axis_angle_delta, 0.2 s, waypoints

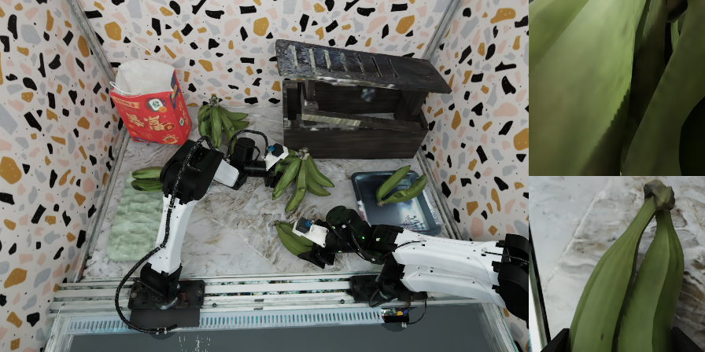R 119 -81 51, 23 65 -72, 94 -34 0, 72. L 382 -61 48, 7 -97 -24, -99 -9 7, 61. Camera -179 46 851, 56 -2 -83, -3 -100 0

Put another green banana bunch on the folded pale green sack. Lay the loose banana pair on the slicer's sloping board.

right position: 3.4 0.7 8.4; rotation: 0.54 -0.58 -0.60 6.4; gripper: 6.5
left position: -3.3 2.4 1.3; rotation: -0.03 0.47 -0.88 12.6; gripper: 5.4
